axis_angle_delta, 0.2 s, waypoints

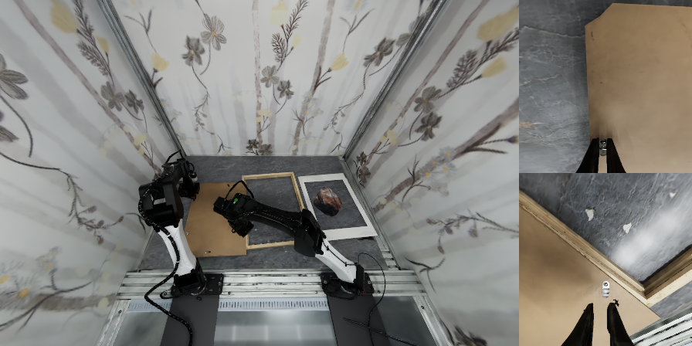R 201 134 64, -1 0 -100, -69 -72 0, 14. L 394 414 43, -2 0 -100, 8 -100 -1, 8. Camera -55 61 802, 63 -1 -77, -1 -100 1

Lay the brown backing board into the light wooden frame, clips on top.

right gripper: 1.4
left position: 0.1 -0.2 -0.7; rotation: 0.65 -0.76 -0.03 0.8; gripper: 0.0
